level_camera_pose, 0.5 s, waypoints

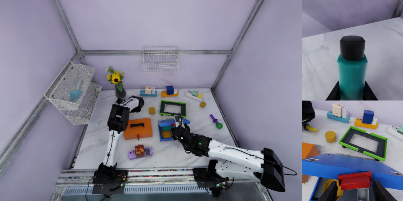R 162 703 381, -14 48 86, 96 -13 23, 55. L -259 812 573, -89 43 17, 23 9 97, 30. Camera 874, 0 77 64, 100 0 0
R540676345486548586596487523055 L435703393411543517523509597030

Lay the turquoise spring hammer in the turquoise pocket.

R540676346482548586595485528056 L436695395411542520525506597015
